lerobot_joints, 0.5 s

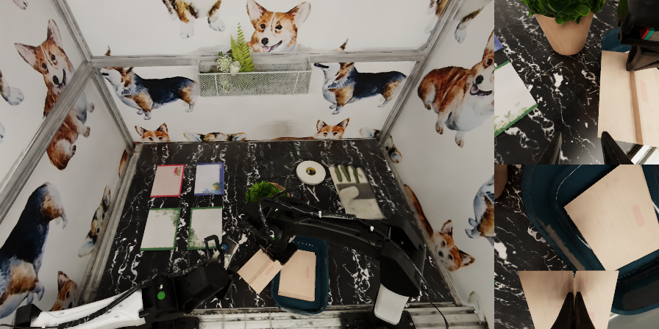R joints 57 104 84 -70 0 105, 175 -18 112, -1 -1 -100, -72 -70 1, 2. L joints -72 38 27 -34 -25 -24, 140 115 139, 60 -46 -65, -60 -80 0, 41. Camera -121 66 894, 64 -1 -77, -2 -100 -1
{"right_j1.pos": 57.3, "right_j2.pos": 104.0, "right_j3.pos": 84.0, "right_j4.pos": -70.1, "right_j5.pos": 0.3, "right_j6.pos": 105.1, "right_grip.pos": 2, "left_j1.pos": -72.2, "left_j2.pos": 38.4, "left_j3.pos": 26.9, "left_j4.pos": -33.8, "left_j5.pos": -25.5, "left_j6.pos": -24.0, "left_grip.pos": 44}

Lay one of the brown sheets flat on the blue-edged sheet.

{"right_j1.pos": 57.3, "right_j2.pos": 104.0, "right_j3.pos": 84.3, "right_j4.pos": -70.6, "right_j5.pos": 0.3, "right_j6.pos": 105.3, "right_grip.pos": 0, "left_j1.pos": -74.0, "left_j2.pos": 39.9, "left_j3.pos": 27.2, "left_j4.pos": -32.8, "left_j5.pos": -26.2, "left_j6.pos": -24.7, "left_grip.pos": 45}
